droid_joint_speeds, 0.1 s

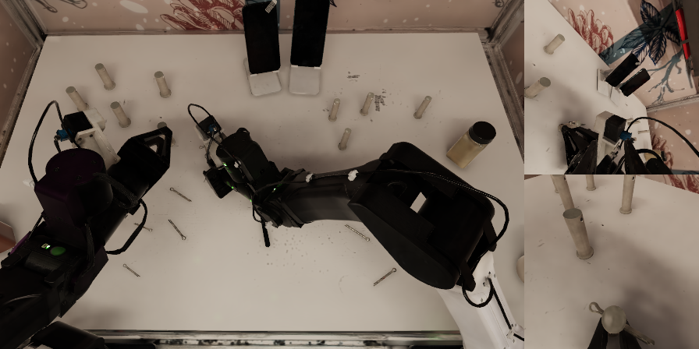R joints 51 133 75 27 8 5, 384 138 27, 63 57 -52, 67 -74 0, 13. L joints -18 56 22 18 1 -58, 324 194 192, 90 -31 -30, 7 -59 81, 24. Camera 9 30 700, 44 1 -90, 1 -100 -1

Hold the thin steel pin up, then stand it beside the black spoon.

[0.00, 0.00, -0.02, 0.01, 0.00, 0.00, 1.00, 0.00, 0.00, 0.00, 0.00, 0.00, 0.00, 0.73]
